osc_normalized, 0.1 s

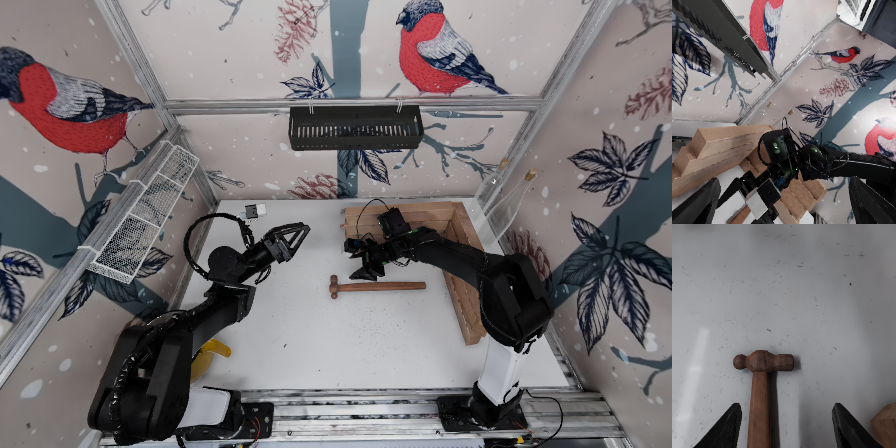R 362 -12 104, 7 74 -67, 100 -1 8, 65. L 354 123 301, 51 -83 22, -68 -23 69, 94. Camera -51 48 798, 64 -1 -77, -3 -100 -1

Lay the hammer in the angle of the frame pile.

[-0.002, 0.003, -0.005, -0.002, 0.001, 0.004, -0.41, 0.000, 0.000, 0.000, 0.000, 0.000, 0.000, -1.00]
